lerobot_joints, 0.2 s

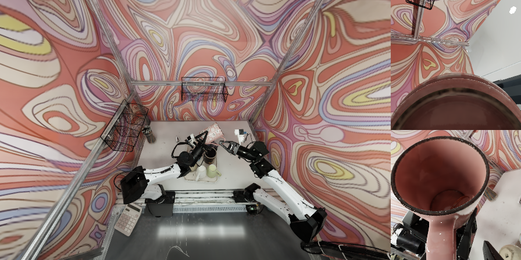R joints 26 46 41 8 -37 52, 222 -87 368, 45 89 4, 57 -25 -79, 47. L joints -58 76 40 63 -17 -96, 255 -14 390, 70 -58 41, -15 45 88, 87. Camera -121 71 903, 63 -1 -77, -1 -100 1
{"right_j1.pos": 25.9, "right_j2.pos": 46.2, "right_j3.pos": 40.8, "right_j4.pos": 8.1, "right_j5.pos": -37.4, "right_j6.pos": 52.5, "right_grip.pos": 51, "left_j1.pos": -58.4, "left_j2.pos": 76.3, "left_j3.pos": 39.9, "left_j4.pos": 62.7, "left_j5.pos": -16.7, "left_j6.pos": -95.9, "left_grip.pos": 94}

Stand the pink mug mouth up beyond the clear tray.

{"right_j1.pos": 26.5, "right_j2.pos": 46.3, "right_j3.pos": 42.2, "right_j4.pos": 9.1, "right_j5.pos": -36.4, "right_j6.pos": 51.4, "right_grip.pos": 50, "left_j1.pos": -58.4, "left_j2.pos": 76.3, "left_j3.pos": 39.9, "left_j4.pos": 62.7, "left_j5.pos": -16.7, "left_j6.pos": -95.9, "left_grip.pos": 49}
